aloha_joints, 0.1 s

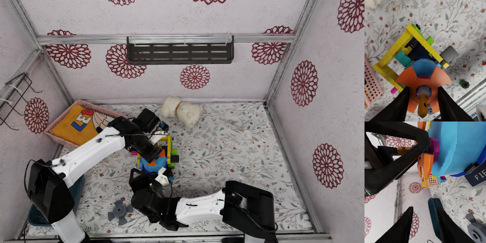R joints 76 101 52 28 44 105, 217 115 173, 83 50 -25, -21 -15 -97, 44. L joints -38 102 91 -62 1 7, 313 62 178, 24 -20 -95, -71 -70 -4, 49. Camera -136 -55 900, 65 -1 -76, -2 -100 0
[-0.660, 1.774, 1.594, -1.086, 0.012, 0.128, 0.56, 1.331, 1.760, 0.902, 0.485, 0.760, 1.826, 0.50]

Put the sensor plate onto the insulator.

[-0.658, 1.771, 1.581, -1.074, 0.016, 0.135, 0.44, 1.331, 1.760, 0.902, 0.485, 0.760, 1.826, 0.51]
